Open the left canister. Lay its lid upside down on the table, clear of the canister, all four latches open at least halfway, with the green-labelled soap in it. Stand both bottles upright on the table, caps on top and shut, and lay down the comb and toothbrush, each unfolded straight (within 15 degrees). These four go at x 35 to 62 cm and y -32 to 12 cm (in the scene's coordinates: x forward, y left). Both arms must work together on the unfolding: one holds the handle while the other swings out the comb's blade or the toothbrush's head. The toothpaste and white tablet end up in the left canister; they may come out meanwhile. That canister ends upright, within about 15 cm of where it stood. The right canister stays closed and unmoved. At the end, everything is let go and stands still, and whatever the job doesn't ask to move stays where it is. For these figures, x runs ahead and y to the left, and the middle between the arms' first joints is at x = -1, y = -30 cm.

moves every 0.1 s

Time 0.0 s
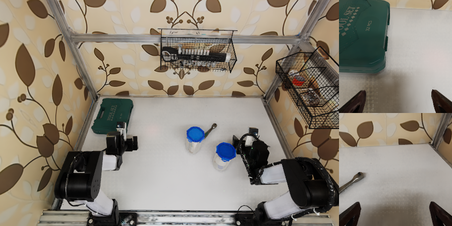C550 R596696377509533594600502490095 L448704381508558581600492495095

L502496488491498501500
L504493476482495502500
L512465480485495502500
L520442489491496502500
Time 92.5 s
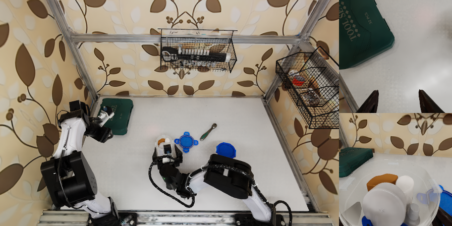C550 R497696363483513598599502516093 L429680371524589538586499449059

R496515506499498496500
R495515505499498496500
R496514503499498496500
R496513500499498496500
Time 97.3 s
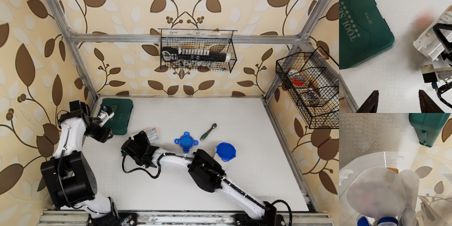C550 R470706384496546589467415542071 L429680371524589538586499449059

R511486503508503482490
R508485503508503484490
R512481504508502487490
R518478505507502489490
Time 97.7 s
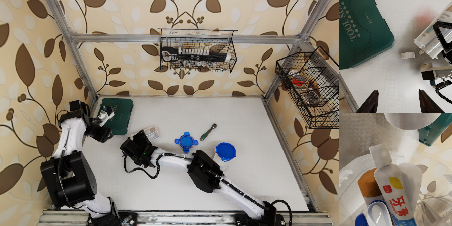C550 R470705385500542591458418538071 L429680371524589538586499449059

R525475507507503490490
R532472507505503490490
R536472509505503490490
R538472512505503491490
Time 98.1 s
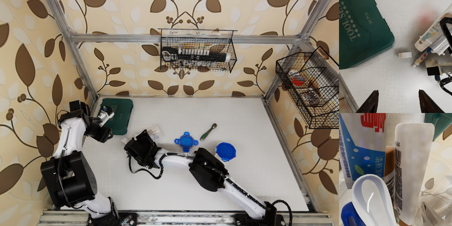C550 R475704385502539592452420535071 L429680371524589538586499449059

R538471514505502493490
R537470514505502494490
R538469513505502495490
R537469513505501496490
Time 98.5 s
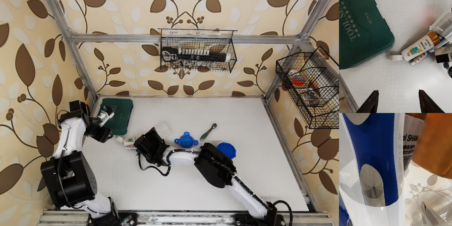C550 R488703388507537592445424535071 L429680371524589538586499449059

R538469513505501497490
R538470513505501497490
R539472512504501496490
R539474509502500495490
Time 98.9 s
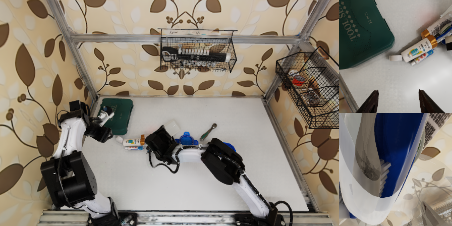C550 R500702392510536593440428535071 L429680371524589538586499449059

R525462508501497500490
R512451508500495506490
R500445508498490514490
R496443507497487521490
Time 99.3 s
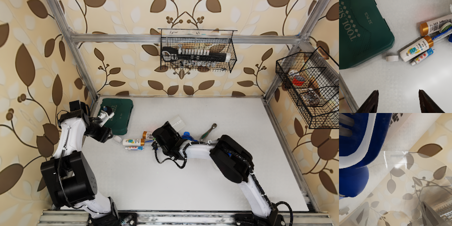C550 R505696395505540592440428534071 L429680371524589538586499449059

R496449507495484525490
R496458507493482527490
R496467508491481528490
R493471507491480529490
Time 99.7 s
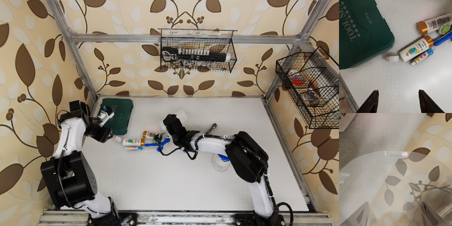C550 R507689399484547587451420534071 L429680371524589538586499449059

R492471505491480530490
R490469504492479531490
R490469503492479531490
R490468503492479532490
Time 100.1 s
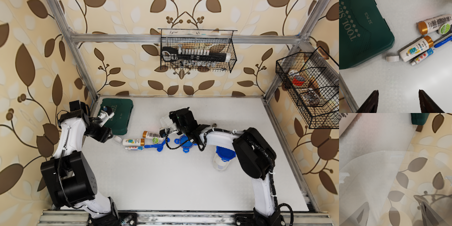C550 R507689402463551578463415537071 L429680371524589538586499449059

R491467502492479532490
R491466501493479532490
R491467501493479531490
R491470501492478530490
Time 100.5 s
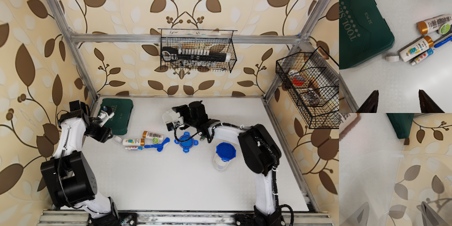C550 R509685406436543564482411542071 L429680371524589538586499449059

R491476502491478530490
R491480504491478529490
R492481504491478529490
R493479504492478529490
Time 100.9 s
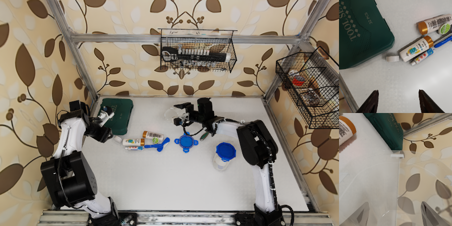C550 R509687410418532548496414550071 L429680371524589538586499449059

R496482506493479527490
R499487508493481525490
R499491507495485520490
R500493505496488515490
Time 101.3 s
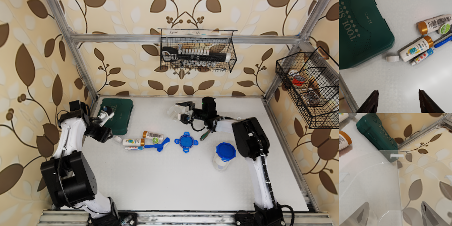C550 R510689415409518536506418557071 L429680371524589538586499449059

R497487499498491510490
R497481498500494507490
R496479496502495505490
R497481497502496504490
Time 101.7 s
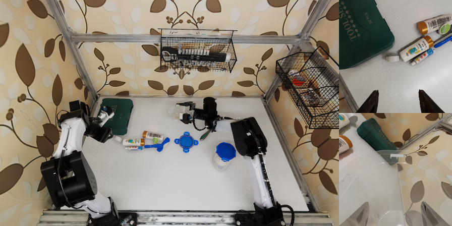C550 R511690416406514532508420560071 L429680371524589538586499449059

R497483497502497504490
R497484498501497503490
R498486499501498502490
R499488499
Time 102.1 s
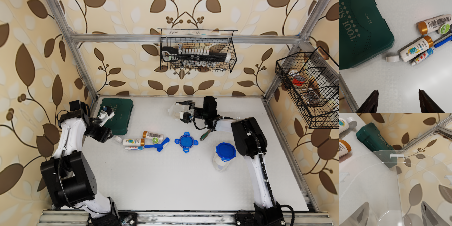C550 R510688416405511530509420559071 L429680371524589538586499449059

R500493499
R500494499
R500495499
R500495500
R500495500
R500495500
R500495500
R500495500
